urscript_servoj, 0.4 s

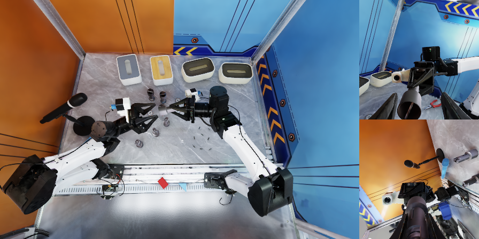R joints 26 81 55 3 -63 89, 264 -17 276, 1 98 -18, -31 -17 -94, 25. L joints -32 68 19 71 31 -31, 232 57 304, 40 -86 32, -90 -30 31, 59. Camera 15 -35 849, 34 -2 -94, 9 -99 5
servoj([0.4469, 1.4091, 0.9669, 0.0488, -1.0953, 1.5470]) # right
rq_move(186) # right
servoj([-0.5561, 1.1916, 0.3398, 1.2379, 0.5347, -0.5430]) # left
rq_move(93) # left

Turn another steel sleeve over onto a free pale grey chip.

servoj([0.4393, 1.3898, 1.0168, 0.1162, -1.1383, 1.5478]) # right
rq_move(221) # right
servoj([-0.5555, 1.2050, 0.3494, 1.2734, 0.5155, -0.5461]) # left
rq_move(91) # left
